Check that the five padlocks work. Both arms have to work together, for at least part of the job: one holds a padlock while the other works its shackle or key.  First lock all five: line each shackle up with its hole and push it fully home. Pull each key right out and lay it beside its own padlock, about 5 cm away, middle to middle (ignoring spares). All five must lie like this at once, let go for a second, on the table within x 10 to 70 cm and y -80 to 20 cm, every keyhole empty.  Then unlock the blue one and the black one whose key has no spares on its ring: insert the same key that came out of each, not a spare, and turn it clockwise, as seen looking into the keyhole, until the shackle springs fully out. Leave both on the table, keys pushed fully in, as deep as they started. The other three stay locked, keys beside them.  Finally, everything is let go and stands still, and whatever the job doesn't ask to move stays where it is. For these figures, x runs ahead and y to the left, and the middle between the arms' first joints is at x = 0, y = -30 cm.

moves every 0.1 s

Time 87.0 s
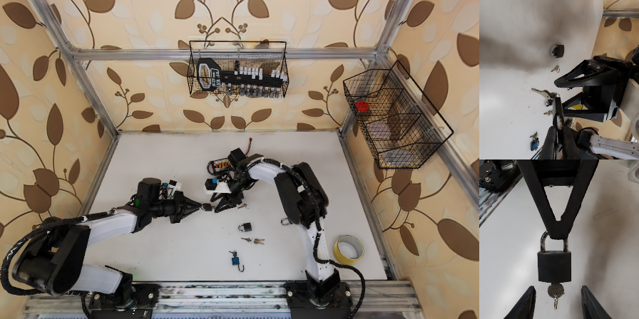C551 R474706357429562466464509593043 L464698354583548529542412524004

R500498499
hold
hold
R500500502
hold
R501500502
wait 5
R500502500501502499500
R500503498502503499500
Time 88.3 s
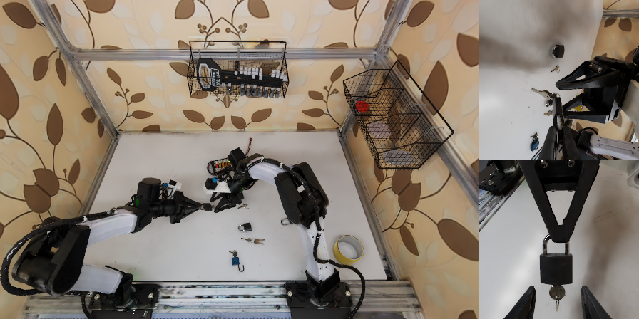C551 R474705357428561466463508593043 L464698354583548529542412524004

R501504498502503499500
R502503496502503499500
R502499498503503499500
R501496498503503499500
R501494499503502499460
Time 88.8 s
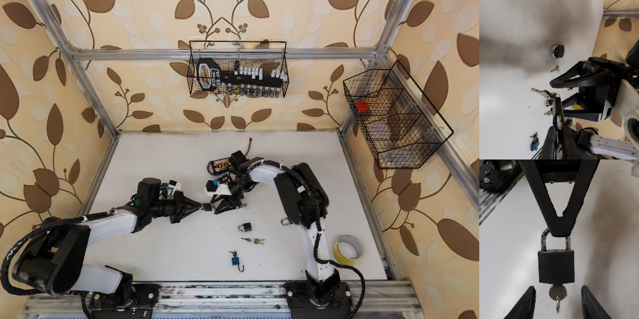C551 R474707356427560467465508593033 L464698354583548529542412524004

R501494499503502499460
R501495498502502499478
R501496498502501499486
R501497498501500499486
R500499498500500499486 L500503499
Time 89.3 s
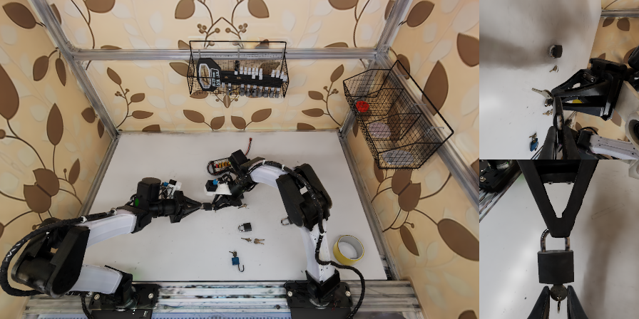C551 R474706357427562470467506594015 L464697354583547530542412523004

R503500499 L500503499
R505502500 L499503499
R510504501 L498502499
R515507503 L496501498
R518510503 L495500497
R522512505 L493499496
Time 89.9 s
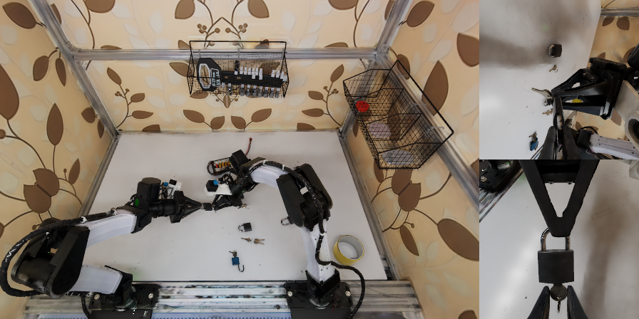C551 R475706356427561470466506594015 L464697354583547529542412522004

R526515507 L490499496
R531519509 L488499496
R535522506503500491490 L488502496497499501498
R539525503505501485490 L488503497496499501498
R542527497508503475490 L489508498496498502498
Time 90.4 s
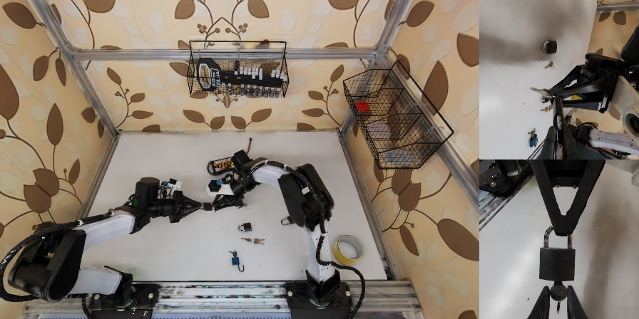C551 R475704355425558468463502593015 L464695352585544528541411518004

R545529492511503467490 L489511500496497503498
R546531488513503460490 L490522504496495506498
R546535484512504457490 L491533508496494508498
R539540480507504460490 L493542511497493510498
R530541479502503466490 L493547514498491512498
